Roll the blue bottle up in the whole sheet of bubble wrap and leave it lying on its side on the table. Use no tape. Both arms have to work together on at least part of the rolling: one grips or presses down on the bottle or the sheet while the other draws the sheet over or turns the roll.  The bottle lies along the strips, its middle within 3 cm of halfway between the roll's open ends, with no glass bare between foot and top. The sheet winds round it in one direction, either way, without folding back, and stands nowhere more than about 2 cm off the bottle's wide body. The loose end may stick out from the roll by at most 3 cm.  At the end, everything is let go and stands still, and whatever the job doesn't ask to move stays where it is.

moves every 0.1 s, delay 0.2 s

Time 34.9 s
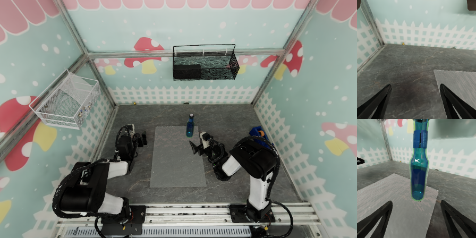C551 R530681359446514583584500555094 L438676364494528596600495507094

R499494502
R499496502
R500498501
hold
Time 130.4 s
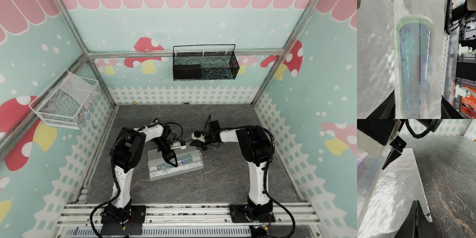C551 R521699357411545493493501600000 L497693319555567450518433428054

R505512498497502495500 L508491479
R505512498497502495500 L508492481
R505512498497502495500 L507494485498498499490
R505512498497502495500 L506496488498498499490
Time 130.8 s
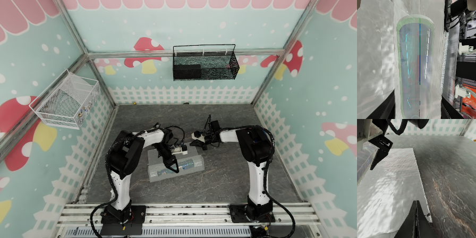C551 R521699357411545493493501600000 L499693312554568450518433428054

R505512498497502495500 L506499491498497499490
R505512498497502495500 L505502492
R506512498497502495500 L505502493
R506512499497502495500 L504501496
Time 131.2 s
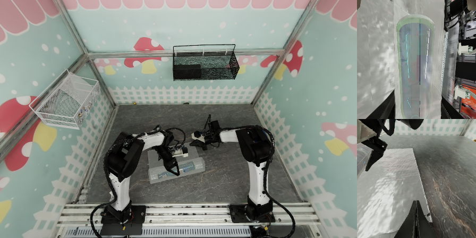C551 R521699357411545493493501600000 L499693309555567450518433428054

R506512499498502495500 L503501498
R506512499497503495500 L502501499
R506512499497503495500 L502501499
R506512499498503495500
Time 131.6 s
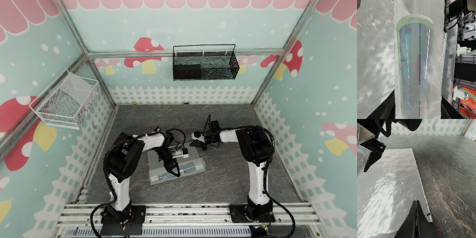C551 R521699357411544493493501600000 L500693308555567450519432430054

R506512499498502495500
R506512499498503494500
R506512500498503494500
R506512500498503494500
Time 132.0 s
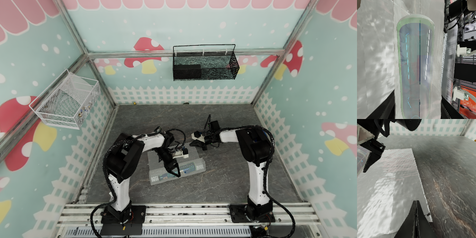C551 R521699356411544493493501600000 L500694307556566450519431430054

R506512499498503494500
R506512499498503494500
R506512500498503494500
R506512500498503494500
R506512500498503494500
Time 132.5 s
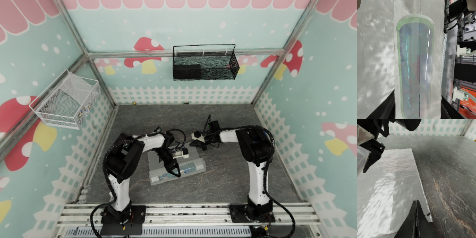C551 R521699356411544493493501600000 L501694307556566450519431430054

R506512500498503494500
R506512500498503494500
R506512500498503494500
R506512500498503494500
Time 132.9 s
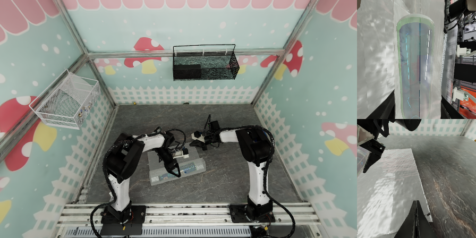C551 R521699356411544493493501600000 L501694307556566451520431430054

R506512500498503494500
R506512500498503494500 L500499500500501500515
R506512500498503494500 L500499499500501500515
R506512500498503494500 L500498499500501500522
R506512500498503494500 L498501501501501501512
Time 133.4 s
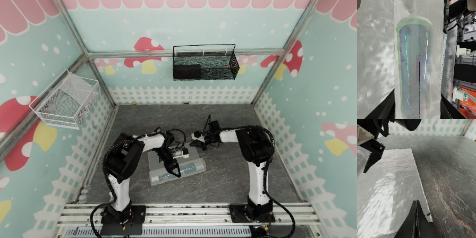C551 R521699356411544493493501600000 L501693307557566450519431430061

R506512500498503494500 L497500503501501502518
R506512500498503494500 L496500504501501503512
R506512500498503494500 L495498509502501503508
R506512500498503494500 L493496512501501504500
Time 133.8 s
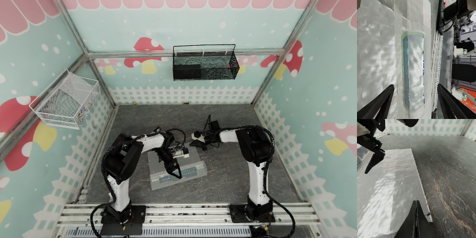C551 R521699356411544493493501600000 L502691306558564450517430431086

R506512500498503494500 L492492513500501505500
R506512500498503494500 L489490513499501505500
R506512500498503494500 L488490510503500508500
R506512500498503494500 L487490507508500510500
